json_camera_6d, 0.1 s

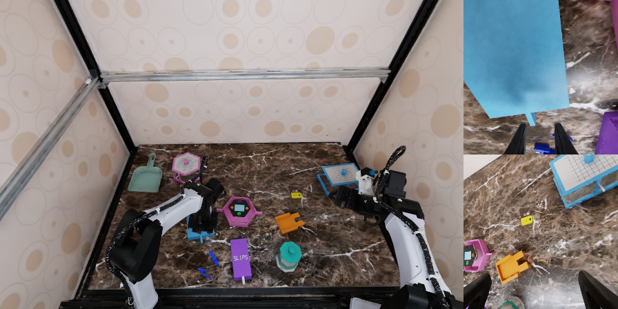R 388 157 812, -21 7 97, 92 36 18, 93. L -102 290 885, -1 70 72, 100 4 -2, 27. Camera 907, -1 -67 -74
{"right": {"position": [0.388, 0.157, 0.812], "rotation": [0.338, -0.931, 0.140, 0.916, 0.360, 0.176], "gripper": 0.093}, "left": {"position": [-0.102, 0.290, 0.885], "rotation": [0.044, -0.716, 0.697, 0.999, 0.041, -0.022], "gripper": 0.027}}

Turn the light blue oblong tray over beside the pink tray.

{"right": {"position": [0.388, 0.157, 0.812], "rotation": [0.338, -0.931, 0.140, 0.916, 0.359, 0.176], "gripper": 0.094}, "left": {"position": [-0.107, 0.293, 0.878], "rotation": [-0.068, -0.732, 0.678, 0.998, -0.056, 0.040], "gripper": 0.026}}
